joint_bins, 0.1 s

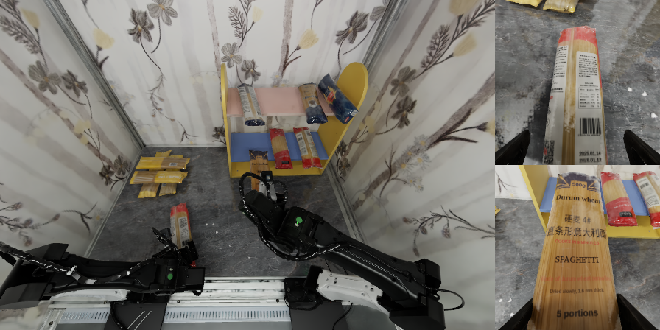R joints 58 65 63 -48 43 38, 244 -123 264, 82 4 -57, 6 -100 2, 70. L joints -85 72 30 -60 -46 -112, 135 192 77, 72 20 -67, 33 -94 8, 94. Camera -58 -61 800, 64 -1 -77, -1 -100 1

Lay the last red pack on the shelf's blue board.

121 128 146 115 122 119 80 128 134 122 141 128 128 255
